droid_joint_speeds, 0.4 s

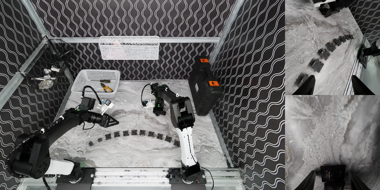R joints 18 132 104 -63 1 -61, 416 -173 14, -2 -1 -100, 98 -19 -1, 56. L joints -15 81 49 -30 53 5, 260 104 153, 9 -84 -53, -57 -48 66, 61. Camera -125 -62 879, 63 0 -78, 0 -100 0

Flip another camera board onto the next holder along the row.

[0.00, 0.00, 0.00, 0.00, 0.00, 0.00, 0.39, -0.03, 0.14, -0.18, 1.17, 0.41, -0.98, 0.33]
